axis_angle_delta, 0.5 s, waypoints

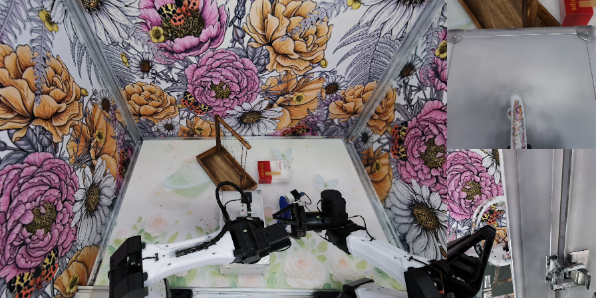R 213 -83 167, 3 98 -19, -5 -18 -98, 93. L 211 32 194, 71 3 -71, 2 -100 -3, 8. Camera -71 75 892, 64 3 -77, 2 -100 -3

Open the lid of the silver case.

right position: -4.7 -2.1 -2.9; rotation: -0.96 0.11 0.25 8.2; gripper: 2.3
left position: 0.4 -0.1 1.9; rotation: -0.81 -0.55 -0.23 3.6; gripper: 0.0
